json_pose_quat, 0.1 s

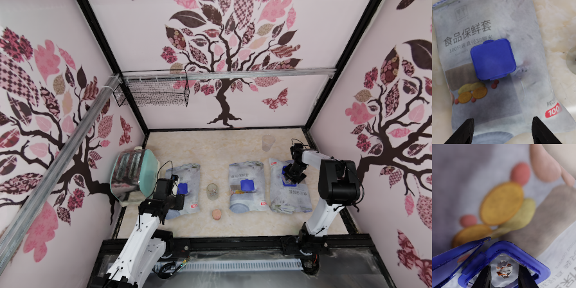R 312 -329 28, -1 0 -100, -81 -58 1, 27. L 197 271 104, 49 -8 -87, -16 -99 0, 60. Camera -139 61 914, 64 1 -77, -2 -100 -3
{"right": {"position": [0.312, -0.329, 0.028], "rotation": [0.002, 0.890, -0.456, -0.006], "gripper": 0.027}, "left": {"position": [0.197, 0.271, 0.104], "rotation": [0.019, 0.963, -0.079, 0.257], "gripper": 0.060}}

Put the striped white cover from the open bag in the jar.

{"right": {"position": [0.309, -0.329, 0.026], "rotation": [0.001, 0.890, -0.455, -0.008], "gripper": 0.026}, "left": {"rotation": [0.018, 0.963, -0.079, 0.257]}}
